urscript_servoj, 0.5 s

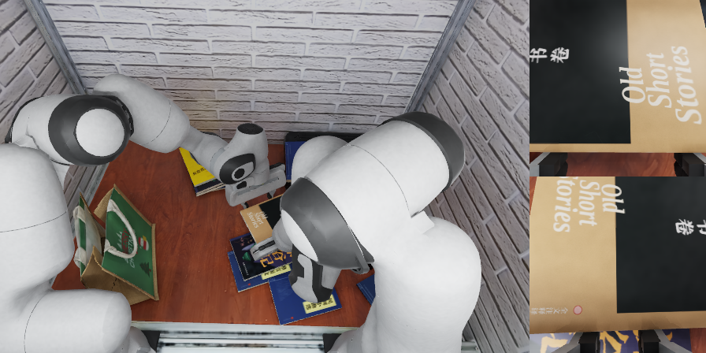R joints 76 19 -45 -169 -26 201 78, 296 -106 66, 28 11 -95, 47 -88 3, 26. L joints 4 36 -38 -121 22 143 149, 443 -34 77, -15 -9 -98, -47 88 0, 75. Camera -115 -40 891, 63 -1 -78, 1 -100 3
servoj([1.3287, 0.3302, -0.7877, -2.9454, -0.4590, 3.5166, 1.3546]) # right
rq_move(169) # right
servoj([0.0631, 0.6330, -0.6657, -2.1126, 0.3801, 2.5018, 2.5983]) # left
rq_move(9) # left

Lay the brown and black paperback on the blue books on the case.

servoj([1.4100, 0.2816, -0.8540, -2.9470, -0.4103, 3.5449, 1.3267]) # right
rq_move(171) # right
servoj([0.1299, 0.6136, -0.7481, -2.1797, 0.3413, 2.4823, 2.6211]) # left
rq_move(2) # left
